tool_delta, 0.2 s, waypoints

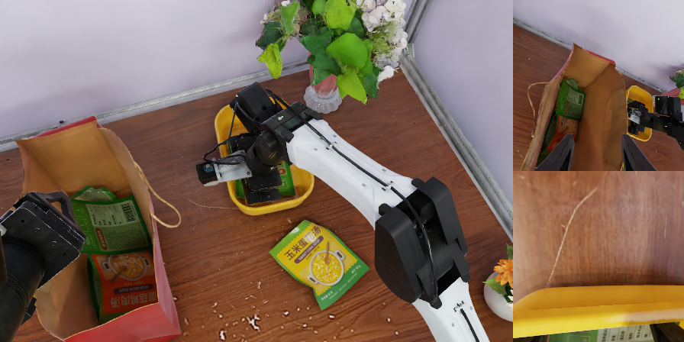R -30 745 365, -36 93 7, -28 -17 95, 92. L -230 415 159, -16 63 76, 79 -38 48, 46. Camera 774, -1 89 46, 100 1 0

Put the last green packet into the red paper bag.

R493505497494499510494 L500500500500500500501
